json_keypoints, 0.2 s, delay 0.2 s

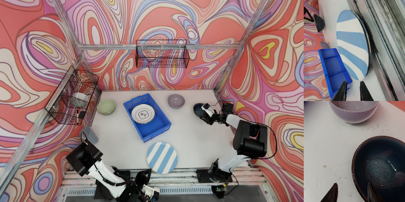R 384 -320 88, 57 49 -66, 70 -71 7, 39. L 17 87 69, 66 -55 -51, -39 33 -86, 20. Camera -128 66 890, 64 0 -77, -1 -100 -1
{"right": {"points": [316.0, -378.5, 167.3, 363.6, -298.7, 85.8, 404.6, -340.8, 89.8]}, "left": {"points": [-62.5, 153.4, 130.1, 8.8, 93.7, 51.7, 24.3, 80.3, 86.2]}}

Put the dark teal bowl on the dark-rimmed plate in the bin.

{"right": {"points": [338.4, -362.3, 141.5, 384.7, -282.2, 59.4, 426.8, -324.8, 63.4]}, "left": {"points": [-62.5, 153.4, 130.1, 8.9, 93.7, 51.8, 24.3, 80.3, 86.2]}}
